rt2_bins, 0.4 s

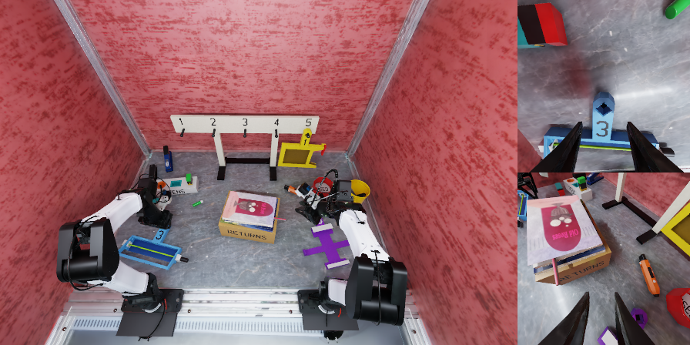R 299 -225 151, 45 63 -63, 83 -56 2, 30. L 268 339 55, 9 2 -100, -18 -98 -4, 61. Camera -125 -63 881, 63 0 -77, 1 -100 0

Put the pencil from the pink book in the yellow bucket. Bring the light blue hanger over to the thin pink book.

0 120 155 129 124 152 188 175 130 131 128 129 139 126 93
